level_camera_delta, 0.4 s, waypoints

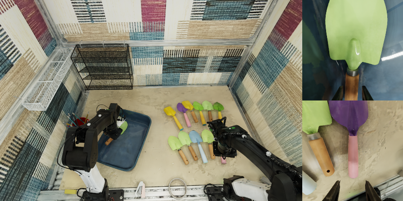R 370 799 300, 31 95 5, 93 -29 -20, 41. L -239 838 424, -16 99 6, 86 17 -49, 30. Camera 876, -1 77 64, 100 1 0

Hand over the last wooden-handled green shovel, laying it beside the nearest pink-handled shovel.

R500500500500500500501 L497517501500500500499
